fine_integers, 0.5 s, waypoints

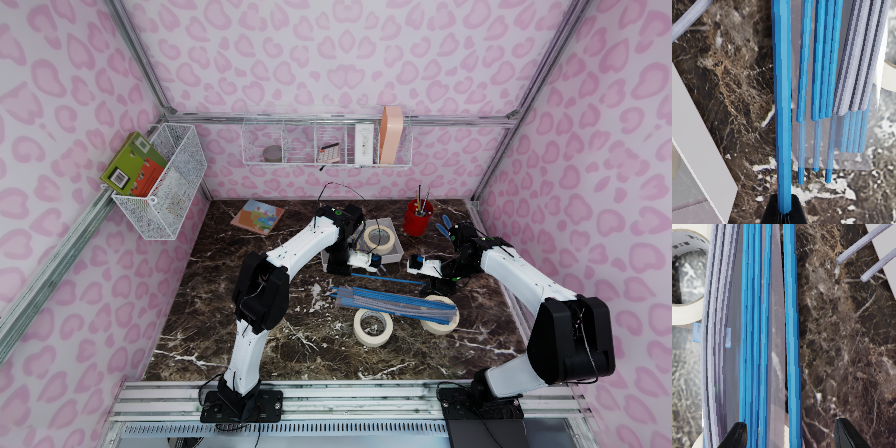R 286 -196 120, 8 49 -87, 98 -18 0, 47. L 328 38 119, -5 -15 -99, -99 17 2, 3. Camera -104 70 871, 64 -1 -77, -1 -100 0
28620,-19565,12040,-21118,-17609,-5589,4727,32783,3789,11887,19366,-22938,1265,334

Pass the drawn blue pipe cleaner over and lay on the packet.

28622,-19577,12033,-21098,-17634,-5609,4385,32557,1179,12049,19406,-23119,1400,0
